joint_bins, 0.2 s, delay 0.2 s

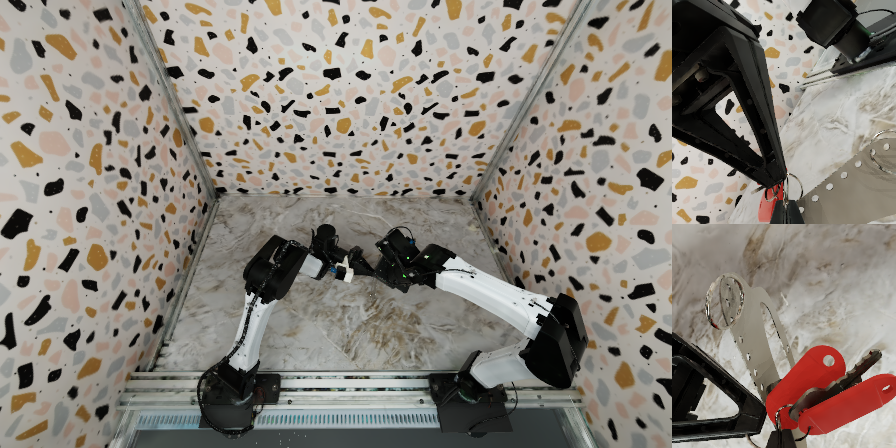R joints 43 83 66 -48 8 70, 264 -85 153, 41 19 -89, -39 -85 -36, 2. L joints -31 130 67 62 90 54, 282 -60 136, -51 -86 0, -51 30 -80, 2. Camera -144 77 874, 64 -3 -76, -1 -100 3

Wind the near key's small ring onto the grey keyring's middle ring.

126 130 132 124 125 126 0 127 127 123 128 127 133 0
